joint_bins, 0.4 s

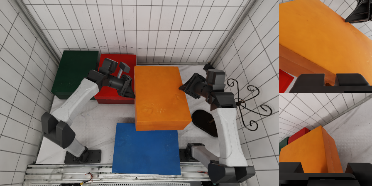R joints 0 65 75 -53 -16 32, 285 -235 276, 70 28 -66, -20 -81 -55, 29. L joints -28 96 89 -48 49 5, 267 18 236, -3 -85 -53, -76 -33 57, 0. Camera -87 -1 959, 46 -2 -89, -1 -100 1

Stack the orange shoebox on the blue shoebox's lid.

136 122 136 100 118 121 96 124 91 92 132 130 125 0
